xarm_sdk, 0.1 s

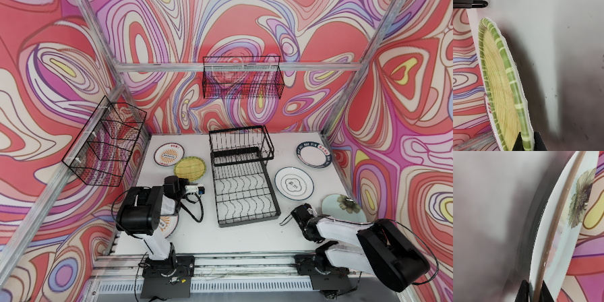R 150 -393 21, 32 -78 -53, 26 -47 84, 6. L 381 280 29, 84 -12 -53, -53 7 -85, 5. Camera -117 67 877, 63 0 -77, -1 -100 -1
right.set_servo_cartesian([149.9, -393.0, 21.5, 122.3, 3.3, 24.4])
right.set_gripper_position(55)
left.set_servo_cartesian([380.8, 280.2, 28.6, -122.1, -0.1, -98.3])
left.set_gripper_position(52)

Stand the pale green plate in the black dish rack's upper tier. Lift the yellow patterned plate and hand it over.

right.set_servo_cartesian([156.5, -388.8, 20.1, 123.1, 0.9, 24.3])
right.set_gripper_position(0)
left.set_servo_cartesian([386.6, 282.3, 26.6, -122.1, -0.1, -97.8])
left.set_gripper_position(0)
